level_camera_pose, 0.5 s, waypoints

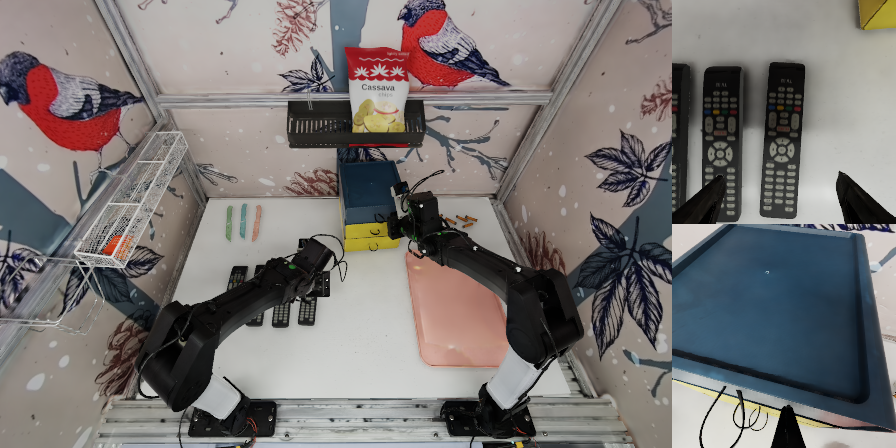R 162 687 601, -28 52 80, 95 1 33, 0. L -87 774 426, 0 89 46, 100 0 0, 79. Camera 880, -1 77 64, 100 1 0
R541672400472552580595501533000 L478693356500589546600500500079

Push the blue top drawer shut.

R545670389472552581595501532000 L478693356500589546600500500080
